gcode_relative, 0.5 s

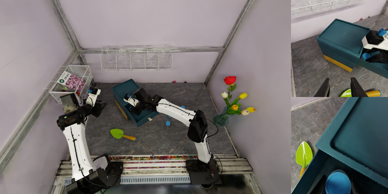R 333 148 186, 29 59 -75, 90 -44 0, 32. L 281 306 331, 75 -42 -51, -48 -88 1, 34. Camera -126 70 891, 62 -2 -78, -2 -100 1

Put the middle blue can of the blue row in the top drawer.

T1 G91 G1 X-1.3 Y0.0 Z-1.1 A0.2 B-0.1 C0.0 S47.6
T2 G91 G1 X0.0 Y0.0 Z0.0 A0.0 B0.0 C0.0 S34.1
